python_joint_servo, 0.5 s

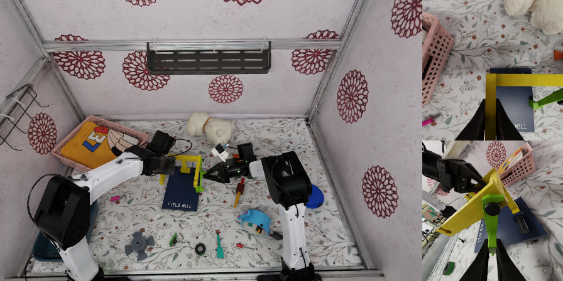R joints 13 128 69 8 -76 -9, 382 -44 74, -8 98 -19, 78 -6 -63, 10. L joints -30 105 77 -36 -12 -21, 398 114 120, 50 -6 -86, -11 -99 0, 12. Camera -136 -55 900, 65 -1 -76, -2 -100 0
right.servo_j([0.233, 2.226, 1.200, 0.142, -1.324, -0.164])
right.gripper.move(0.010)
left.servo_j([-0.525, 1.826, 1.349, -0.622, -0.201, -0.370])
left.gripper.move(0.012)

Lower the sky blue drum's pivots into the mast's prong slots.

right.servo_j([0.234, 2.221, 1.196, 0.145, -1.318, -0.170])
right.gripper.move(0.030)
left.servo_j([-0.526, 1.824, 1.348, -0.620, -0.200, -0.368])
left.gripper.move(0.032)
